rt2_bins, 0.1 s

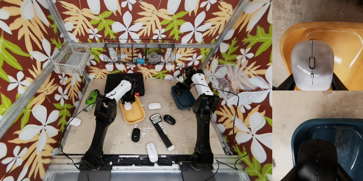R 526 -323 86, 16 15 -97, 16 -98 -13, 60. L 391 133 78, -7 13 -99, 33 -93 -15, 56. Camera -46 63 795, 63 0 -78, 0 -100 0

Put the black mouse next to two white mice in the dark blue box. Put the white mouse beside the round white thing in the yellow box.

0 129 129 123 128 128 128 111 129 129 124 128 128 128 119
